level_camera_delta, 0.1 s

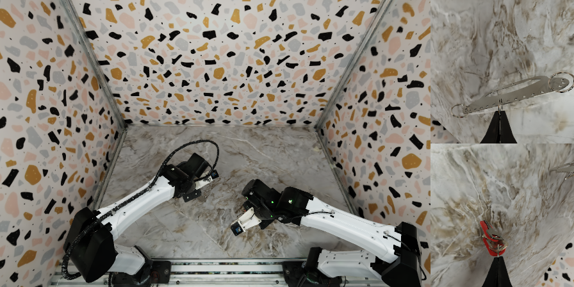R 135 725 289, -26 92 31, -54 -40 74, 2. L -84 735 393, 3 90 42, 41 37 -83, 3. Camera 875, 1 76 64, 100 -2 0

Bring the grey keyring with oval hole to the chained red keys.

R498500498495515504498 L509498496501497485497
